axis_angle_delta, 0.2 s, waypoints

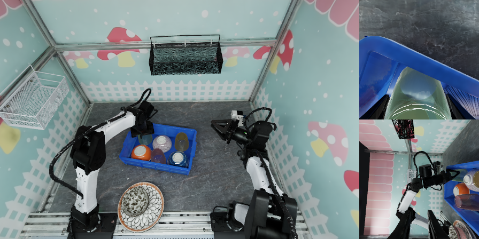R 316 -220 301, 52 85 -1, 4 -3 -100, 24. L 430 131 75, 28 7 -96, 22 -97 -1, 74. Camera -129 -76 880, 63 0 -77, -1 -100 -1

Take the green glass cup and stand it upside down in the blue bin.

right rotation: -0.47 0.09 -0.88 0.6; gripper: 2.4
left position: -0.1 -0.1 5.0; rotation: -0.36 -0.83 -0.42 2.2; gripper: 7.3
